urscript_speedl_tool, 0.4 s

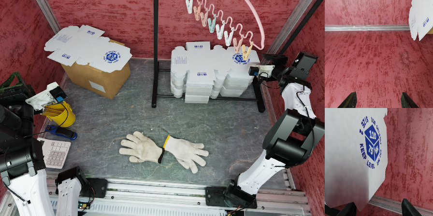R 448 605 591, -22 38 90, -2 -92 38, 53. L -405 442 343, -31 -1 95, -1 100 0, 54. Camera 853, 1 86 50, 100 -1 0

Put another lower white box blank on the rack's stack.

speedl(in_tool([-0.002, 0.043, -0.073, -0.17, 0.02, -0.13]), a=5) # right
rq_move(117) # right
speedl(in_tool([0.000, 0.000, 0.000, 0.00, 0.00, 0.00]), a=5) # left
rq_move(115) # left
